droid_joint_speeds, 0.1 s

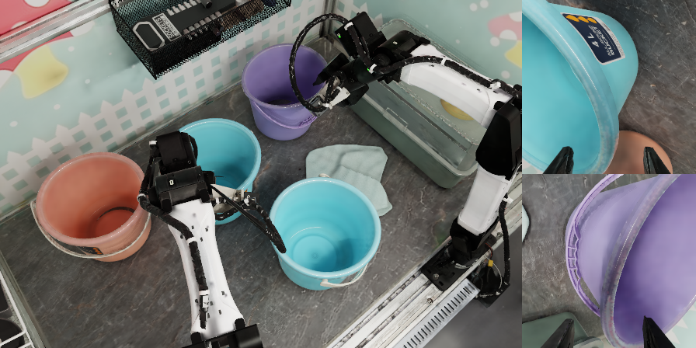R joints 3 102 95 -50 -5 -97, 457 -264 199, 55 11 -83, 81 18 56, 47. L joints -21 105 104 -66 8 108, 393 131 200, 33 -27 -91, -69 59 -42, 45. Camera 7 286 962, 41 -32 -86, -62 -79 0

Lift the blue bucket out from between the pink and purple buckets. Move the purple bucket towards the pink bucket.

[0.02, 0.06, -0.02, 0.07, 0.01, 0.01, 0.51, 0.00, 0.02, -0.08, 0.08, 0.02, 0.01, 0.52]
